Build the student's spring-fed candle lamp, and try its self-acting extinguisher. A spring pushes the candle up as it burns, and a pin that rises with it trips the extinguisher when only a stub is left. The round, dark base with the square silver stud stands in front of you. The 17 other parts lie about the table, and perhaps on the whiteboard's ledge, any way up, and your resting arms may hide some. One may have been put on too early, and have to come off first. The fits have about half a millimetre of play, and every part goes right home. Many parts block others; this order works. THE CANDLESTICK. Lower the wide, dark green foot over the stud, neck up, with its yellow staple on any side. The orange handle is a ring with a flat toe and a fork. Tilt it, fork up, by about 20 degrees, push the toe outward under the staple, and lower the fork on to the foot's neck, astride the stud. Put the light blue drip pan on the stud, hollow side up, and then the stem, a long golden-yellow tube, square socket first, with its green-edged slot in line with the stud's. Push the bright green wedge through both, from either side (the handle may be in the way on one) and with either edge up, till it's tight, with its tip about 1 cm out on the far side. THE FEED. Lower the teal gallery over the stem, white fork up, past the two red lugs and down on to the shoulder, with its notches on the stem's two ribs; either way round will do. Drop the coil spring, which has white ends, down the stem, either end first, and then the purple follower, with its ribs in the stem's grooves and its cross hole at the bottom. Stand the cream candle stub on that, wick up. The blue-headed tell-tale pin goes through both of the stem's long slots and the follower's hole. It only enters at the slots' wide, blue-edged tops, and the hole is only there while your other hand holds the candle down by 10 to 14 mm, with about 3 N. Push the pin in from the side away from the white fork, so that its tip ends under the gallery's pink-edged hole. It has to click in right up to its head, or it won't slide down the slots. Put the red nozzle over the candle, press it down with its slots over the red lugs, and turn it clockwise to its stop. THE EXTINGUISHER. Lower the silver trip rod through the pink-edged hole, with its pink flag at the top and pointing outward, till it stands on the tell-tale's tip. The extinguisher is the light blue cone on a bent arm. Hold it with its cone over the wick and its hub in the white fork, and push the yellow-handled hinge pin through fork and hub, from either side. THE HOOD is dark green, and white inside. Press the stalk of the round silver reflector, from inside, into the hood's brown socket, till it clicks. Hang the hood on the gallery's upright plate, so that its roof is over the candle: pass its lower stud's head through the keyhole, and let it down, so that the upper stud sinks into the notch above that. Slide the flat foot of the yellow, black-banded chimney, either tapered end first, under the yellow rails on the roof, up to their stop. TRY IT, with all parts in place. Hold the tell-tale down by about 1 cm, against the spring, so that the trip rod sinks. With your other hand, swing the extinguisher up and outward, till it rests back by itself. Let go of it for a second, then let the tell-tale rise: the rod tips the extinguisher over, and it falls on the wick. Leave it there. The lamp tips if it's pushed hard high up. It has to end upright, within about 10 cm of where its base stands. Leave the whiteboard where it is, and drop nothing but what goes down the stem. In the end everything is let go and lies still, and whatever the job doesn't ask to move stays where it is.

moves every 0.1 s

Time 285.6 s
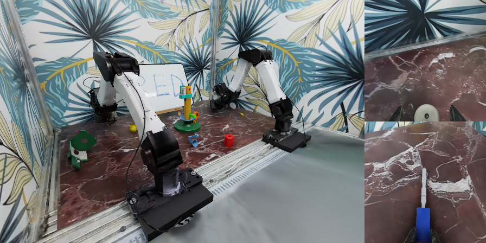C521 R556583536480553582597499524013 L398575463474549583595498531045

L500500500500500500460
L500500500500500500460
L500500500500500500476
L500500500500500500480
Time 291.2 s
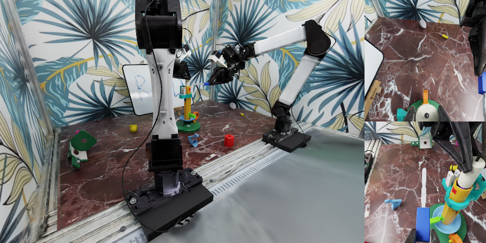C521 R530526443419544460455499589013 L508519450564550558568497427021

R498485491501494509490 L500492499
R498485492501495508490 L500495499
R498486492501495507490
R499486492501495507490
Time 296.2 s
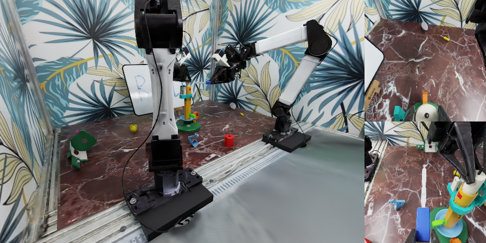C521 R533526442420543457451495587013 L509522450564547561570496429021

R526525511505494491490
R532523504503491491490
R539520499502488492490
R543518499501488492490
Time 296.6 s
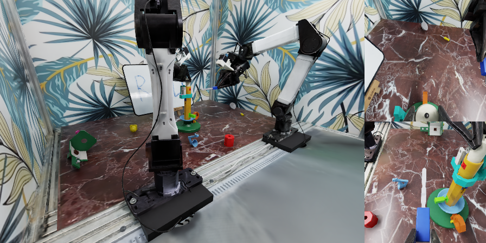C521 R542532447427551456446496584013 L509522450564547561570496429021

R542512501499487494490
R540505502497486497490
R524501514497487500490
R510500521496489502490
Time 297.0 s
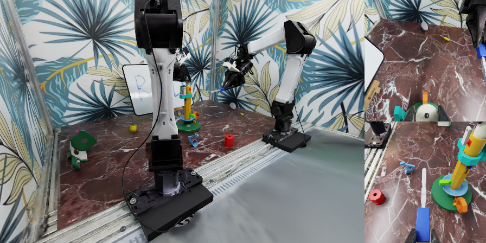C521 R551534453432554450439497579013 L509522450564547561570496429021

R502499514497491502490
R493503514496493502490
R486505516495495501490
R478509524494496500490
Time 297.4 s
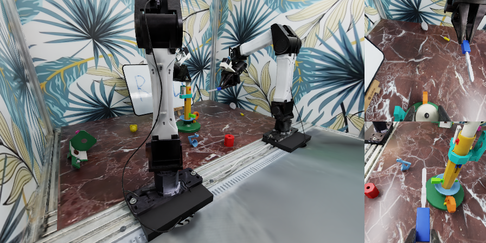C521 R547535461434553447435494575013 L509522450564547561570496429021

R482509519494498500490
R479512515494498500490
R476513515494498500490
R471516519495497501490
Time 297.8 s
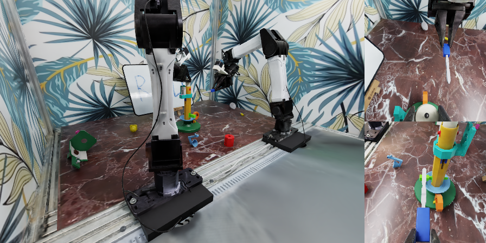C521 R541539469436553444432495573013 L509522450564547561570496429021

R477514515494499500490
R480513509493500500490
R482510505493500500490
R481510504494500501490
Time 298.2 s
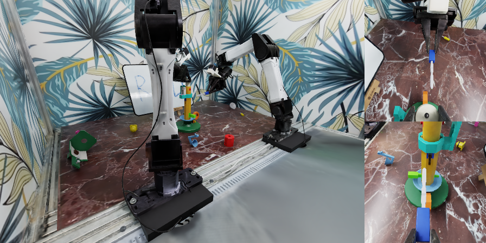C521 R534543473437553443431495572013 L509522450564547561570496429021

R484510503493500500490
R486507499493501500490
R487504496493501500490
R488503493493501500490
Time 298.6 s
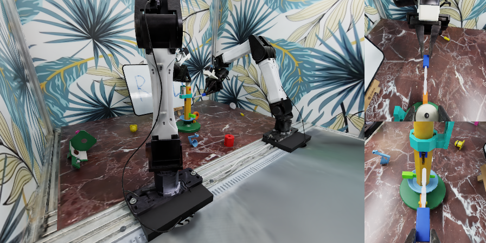C521 R531545474438553442430496571013 L509522450564547561570496429021

R489503491493501500490
R491502491492501500490
R494502491492501500490
R496502490492501500490
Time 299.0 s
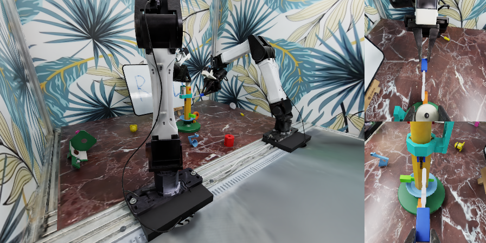C521 R528545472438553442430496571013 L509522450564547561570496429021

R497502490492500500490
R498502491493500500490
R499500492493500500490
R499500493493501500490
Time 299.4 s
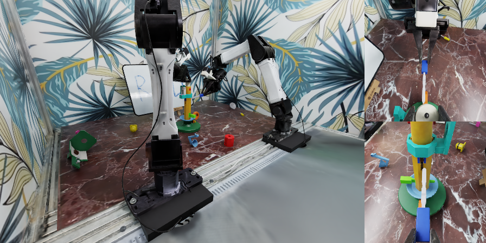C521 R528545471438553442430496571013 L509522450564547561570496429021

R500500493493501500490
R500500493493501500490
R500501494494500500490
R500500496495500500490
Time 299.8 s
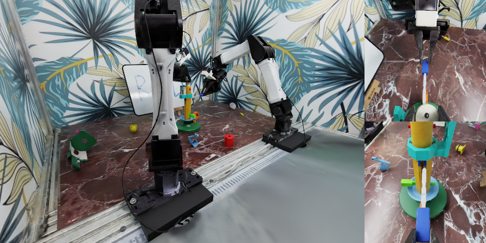C521 R527545470437550440430498572013 L509522450564547561570496429021

R501501496496500499490
R501503498
R501504499
R501504499
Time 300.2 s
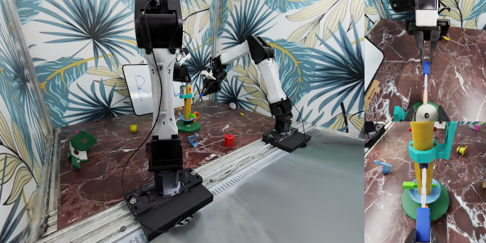C521 R528545470437548439430501572013 L509522450564547561570496429021

R501502500
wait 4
L500502500
L500506500
L500506500
